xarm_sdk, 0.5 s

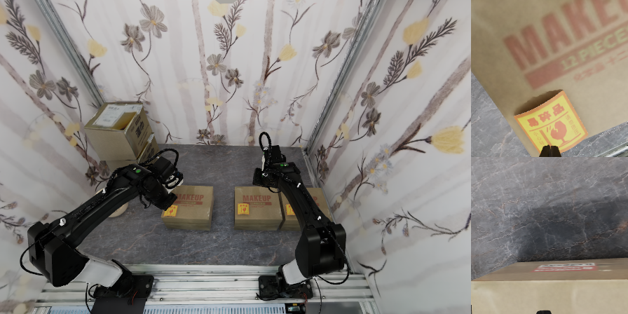R 366 -214 193, 44 20 -87, -6 -97 -25, 0. L 253 162 177, 13 -10 -99, -49 -87 2, 0. Camera -111 -86 883, 67 -2 -75, 0 -100 3
right.set_servo_cartesian([366.1, -213.7, 192.8, -164.0, -24.5, -10.1])
right.set_gripper_position(0)
left.set_servo_cartesian([253.3, 162.5, 176.7, 178.9, -9.3, -29.1])
left.set_gripper_position(0)

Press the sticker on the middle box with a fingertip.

right.set_servo_cartesian([341.7, -158.7, 186.0, -161.9, -23.0, -9.7])
left.set_servo_cartesian([251.8, 164.1, 157.1, 179.5, -8.0, -29.7])
